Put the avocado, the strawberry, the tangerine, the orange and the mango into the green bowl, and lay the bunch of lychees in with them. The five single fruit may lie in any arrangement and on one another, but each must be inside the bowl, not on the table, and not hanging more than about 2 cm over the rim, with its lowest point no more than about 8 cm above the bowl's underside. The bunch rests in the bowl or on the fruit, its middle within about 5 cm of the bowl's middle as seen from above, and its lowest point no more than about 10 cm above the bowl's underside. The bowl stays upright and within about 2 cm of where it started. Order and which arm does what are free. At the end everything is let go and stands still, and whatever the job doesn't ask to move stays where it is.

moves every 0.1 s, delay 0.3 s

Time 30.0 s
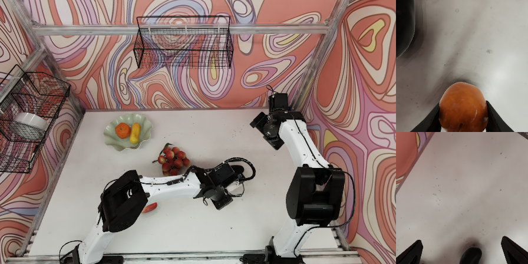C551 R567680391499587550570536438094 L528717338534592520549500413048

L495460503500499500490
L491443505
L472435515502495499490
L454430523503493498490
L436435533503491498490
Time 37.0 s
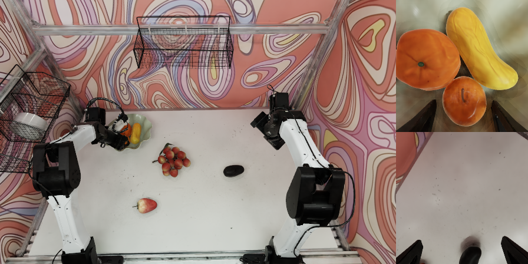C551 R567680391499587549569536437094 L413711406520587546587506451069

L519424492501503500500
L532424484500505500500
L555441472499508500507
L576458465497511500507
L586474459496513500506
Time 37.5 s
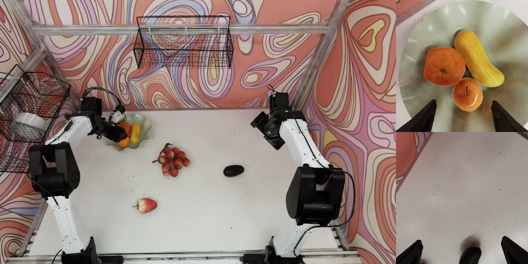C551 R567680391499587549569536437094 L414695407521586546587506450069

L585484458496513501500
L580491459496512501500
L577493461497512501500
L577493463499512500500
L577494463499513500500
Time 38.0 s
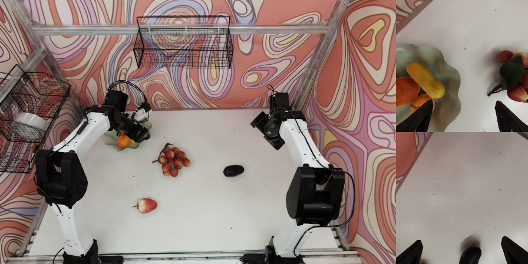C551 R567680391499587549569536437094 L446687397531587538574503433078

L578496465500513499500
L579498468500513499500
L581502473501513498500
L582505475502513497500
L580511475502513496500
